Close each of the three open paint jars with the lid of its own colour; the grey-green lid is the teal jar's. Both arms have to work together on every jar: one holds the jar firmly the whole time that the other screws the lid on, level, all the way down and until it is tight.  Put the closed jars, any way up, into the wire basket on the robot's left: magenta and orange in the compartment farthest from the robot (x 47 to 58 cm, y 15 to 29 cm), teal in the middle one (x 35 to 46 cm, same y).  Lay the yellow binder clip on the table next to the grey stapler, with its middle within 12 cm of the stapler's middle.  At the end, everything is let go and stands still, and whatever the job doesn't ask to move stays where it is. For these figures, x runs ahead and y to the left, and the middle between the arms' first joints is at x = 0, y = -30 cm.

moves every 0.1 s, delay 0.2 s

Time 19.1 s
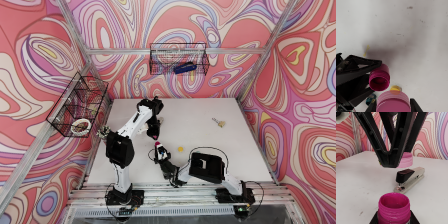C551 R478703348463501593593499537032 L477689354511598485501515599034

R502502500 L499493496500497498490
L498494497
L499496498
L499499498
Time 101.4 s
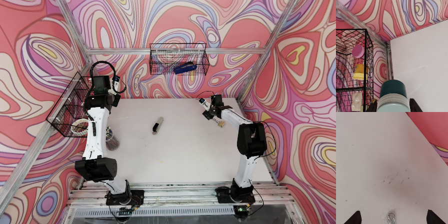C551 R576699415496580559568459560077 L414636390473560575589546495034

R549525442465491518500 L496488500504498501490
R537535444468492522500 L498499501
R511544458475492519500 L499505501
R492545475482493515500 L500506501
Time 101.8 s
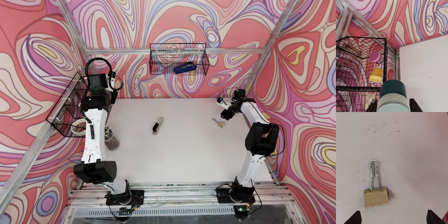C551 R602698404488592538571481568077 L412629389469553579588548502034

R480533487489493511500 L501506501
R478523491492494509500 L501506501
R482518492493496508500 L501506501
R485517493493497507500 L501506501
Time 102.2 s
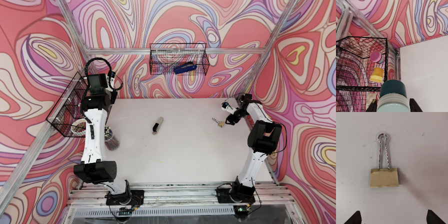C551 R604705399480594528569493572077 L411629389469553579588548502034

R486517493493498507500 L501505501
R487517493493498507500 L501505501
R488515493493498506500 L501505501
R492509494495498504500 L501505501
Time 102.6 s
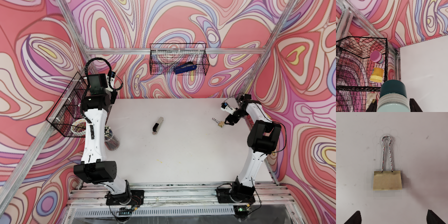C551 R602707399477594526568496573077 L411629389469553579588548502034

R495502496498499502500 L501505501
R498497499 L501504500
R500496501 L501502500
R501496501
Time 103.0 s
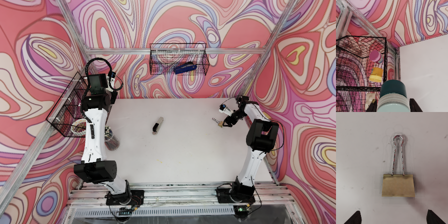C551 R600710397473594522567502574077 L411630389469554578588548502034

R501497501
R501497501
R501497501
R501497501
R501497501
R501497501
R501497500
R501497500
R501497500
R501497500
R501497500
R501497500
R501497500
R500504501499501500500
R499511502
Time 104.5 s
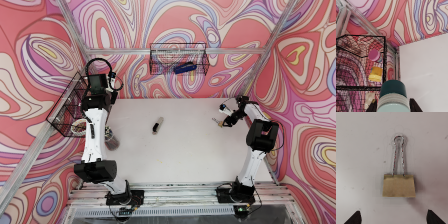C551 R600710397473594522567502574077 L411630389469555578588548501034

R498521505
R497531508
R496538510
R496544510497502500500
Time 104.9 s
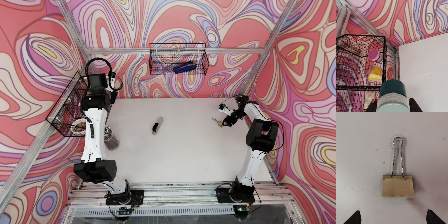C551 R599710399474594524567500574077 L411630389469555578588548501034

R497542508497502500500
R499538505497502500500
R501529503497502500500
R502525502497502500500
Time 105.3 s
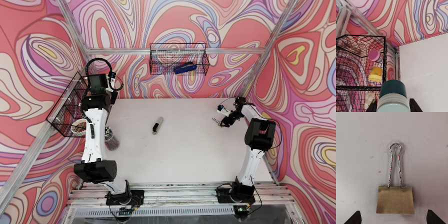C551 R598716401474593524567499574077 L411630389469555578588548501034

R501524500496502500500
R501524498495502500500
R501525497495502500500
R500525497495501501500
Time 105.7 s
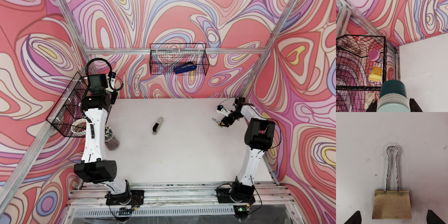C551 R598716402474593526567498574077 L411630389469555578588548501034

R500522497495501501500
R500514498497501500500
R500504499
R500498501
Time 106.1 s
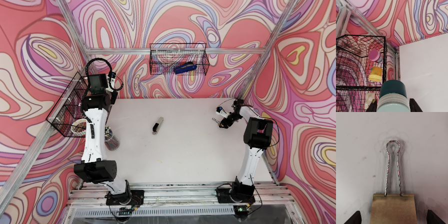C551 R598723401474594522568502573077 L411630389469555578588548501034

R500496501
R500496501
R500496501
R500496501
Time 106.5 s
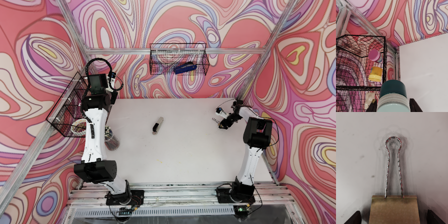C551 R598723401474594522569502573077 L411630389469555578588548501034

R500496500
R500496500
R500496500
R500496500
R500496500
R500496500
R500496500
R500497500
R500497500
R500497500
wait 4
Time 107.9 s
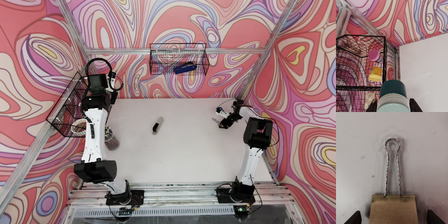C551 R598722402474594523569501573077 L411630389469555578588548501034

R500501500499500500460 L489499498498496501490
R500501500499500500460 L479498497495492502490
R500501500499500500478 L463498492491487505490
R500501500500500500489 L449502485486482507490
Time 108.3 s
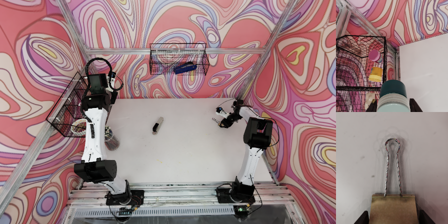C551 R598722402475594523569501573048 L411629390468555577588548502034

R500501501500500500489 L442509477482479508490
R500501501500500500489 L442514472479478508490
R500487502 L445523470476478508490
R500473503 L447529469475479508490
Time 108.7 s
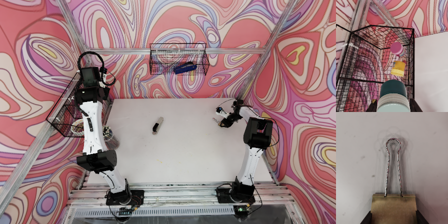C551 R598722401475594523569501573048 L395627388452559565583554513034

R484455509499504499490 L453538473474481507490
R467444512497508499490 L458544478474484505490
R442454512495514498490 L467540484477487504490
R426470509492519498490 L473536488480490504490
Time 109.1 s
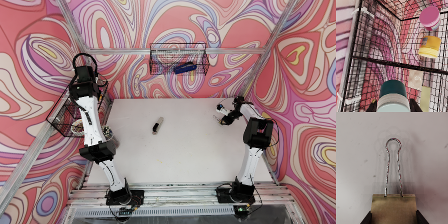C551 R595711405476594524570500571048 L381635384439567542577562515034

R420494502490523498490 L481525487485492503490
R423507501490527498490 L485516487489494503490
R428518501492530498490 L489508488493495503490
R431521501494531498490 L491505489494496502490
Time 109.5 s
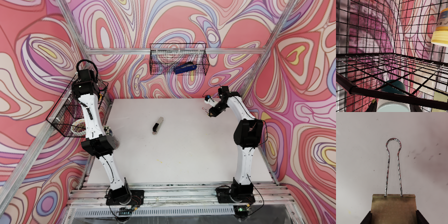C551 R566699408481595525577499563048 L376645384436571529576565511034

R431518498498531499490 L492505491495496502514
R429513497501531499490 L493505491495497501508
R428510493504530501490 L493505491495497501505
R427510492506530502490 L494505491496497501500
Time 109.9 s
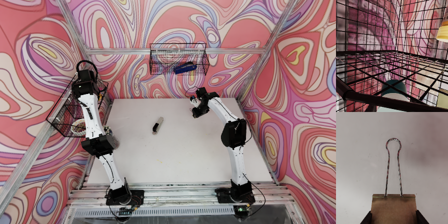C551 R540702404488596524589500545048 L375645383434570527575565511044

R430515486506530503490 L501494492500499500500
R431518485507530504490 L510483493505502499500
R437529484506528504490 L528464496514508498500
R442537485505526504490 L545449499522514496500
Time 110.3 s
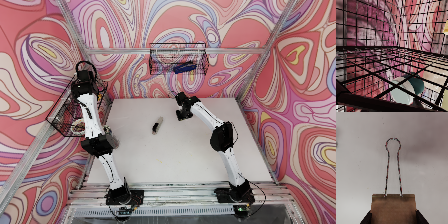C551 R513702396492595531597500525048 L374645381434571525574566511041

R463548493503521501490 L565446507528520494500
R482554502501517498490 L578450520531525492500
R498546510501513497490 L583468527528528490500
R505536515501510497490 L582482532526528488500
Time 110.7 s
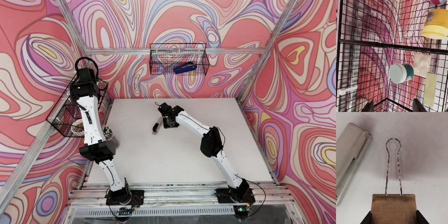C551 R496713387496595532599501511049 L388633380441567545578562510041

R506521516503507499490 L574493520522525488500
R504512515504505500490 L568494507522523489500
R505509514504504500515 L551494487520517491500
R507510513503504499515 L538494474519512493500
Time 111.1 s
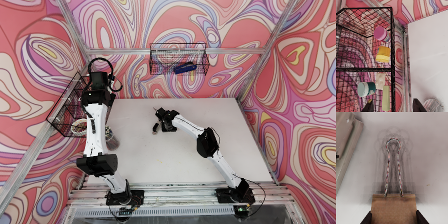C551 R495720387499595531600499506049 L410637385461564566584554498041

R507510512502504498512 L525501466516508495500
R508508512502504498500 L518510463513505496500
R506497511503503500500 L514510473510504496500
R504486507504502501500 L513506483509504496500
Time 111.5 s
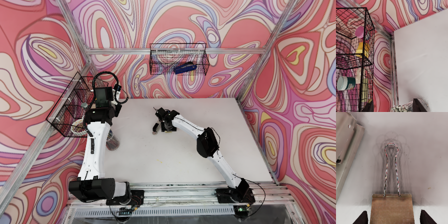C551 R496720389499595532600500504062 L417642371467559574586551496041

R501465504506501503500 L512497496509504496500
R499445501507500505500 L511495501507504497500
R498439500507500506500 L510492504507504497500
R498436500508500507500 L510492504506504497500
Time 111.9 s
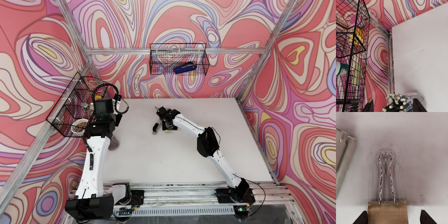C551 R498719390500594534600499502062 L418646366468558575586551497041

R498449499506500505500 L510493503506504497500
R500465497504500503500 L510493503505504497500
R500478497 L509494502505503497500
R501485495 L507495501504502498500
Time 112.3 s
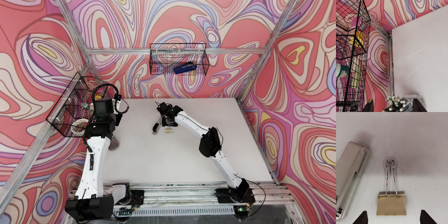C551 R497706392496592540600504502062 L419645367469556577586551497041

R500485496 L503497501
R500485496 L501499500
R500485497
R500485498
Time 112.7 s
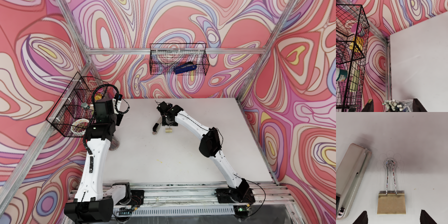C551 R497706391496592539600503502062 L420643367472554580587549498041

R500489499
R500495500
hold
R500506500
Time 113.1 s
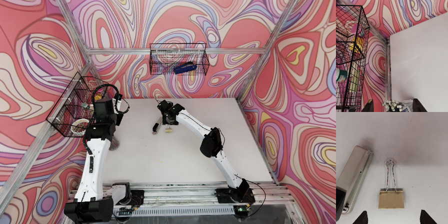C551 R497701391495591541600505502062 L420643367472554580587549498041

R500507500
R499506500
R499506500
R499506500
R500506500
R500505500
R500505500
R500505500
R500505500
R499505500
R499505500
R500505500
R500505501
R500504501
R499503500
hold
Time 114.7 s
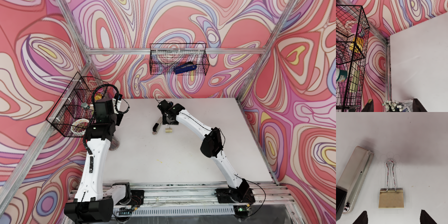C551 R498702391495591541600505502062 L420643367472554580587549498041

R499498501
R500497501
R500497501
R499497500
R499497500
R499497500
R500497501
R499497501
R499497501
R499498500
hold
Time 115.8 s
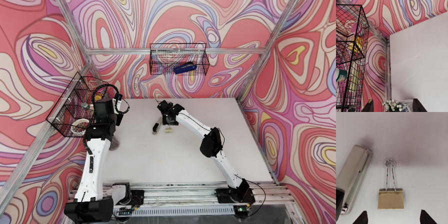C551 R497702391495591541600505502062 L420643367472554579587549497041

R501502499
R501502499
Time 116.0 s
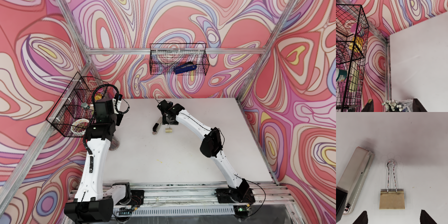C551 R497702392495591541600505502062 L420643367472554579587549497041

done
